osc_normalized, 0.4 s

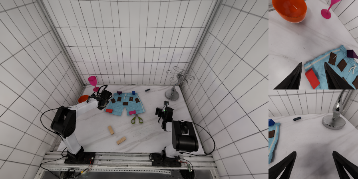R 384 -330 67, 89 -5 -45, -7 -100 -3, 93. L 409 223 91, 51 34 -79, 77 -59 24, 54. Camera -124 -89 880, 67 2 -74, 2 -100 -1

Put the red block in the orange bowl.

[0.000, 0.000, 0.000, 0.000, 0.000, 0.000, -1.00, -0.019, -0.195, -0.018, -0.209, 0.209, 0.299, -0.17]
